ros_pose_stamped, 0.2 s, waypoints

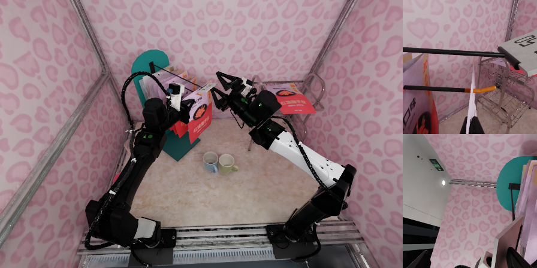R 376 26 546, 68 65 35, 25 24 -94, 69. L 399 117 448, 75 -66 2, -66 -75 6, 3. Camera -145 95 870, 66 -2 -75, -3 -100 0
right_pose: {position: {x: 0.3763, y: 0.0255, z: 0.5460}, orientation: {x: -0.526, y: 0.225, z: -0.325, w: 0.753}}
right_gripper: {position: 0.0694}
left_pose: {position: {x: 0.3991, y: 0.1168, z: 0.4484}, orientation: {x: 0.664, y: -0.225, z: 0.659, w: 0.272}}
left_gripper: {position: 0.0033}

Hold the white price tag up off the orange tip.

right_pose: {position: {x: 0.3763, y: 0.0256, z: 0.5459}, orientation: {x: -0.526, y: 0.225, z: -0.325, w: 0.753}}
right_gripper: {position: 0.0680}
left_pose: {position: {x: 0.3993, y: 0.1167, z: 0.4464}, orientation: {x: 0.666, y: -0.225, z: 0.657, w: 0.272}}
left_gripper: {position: 0.0005}
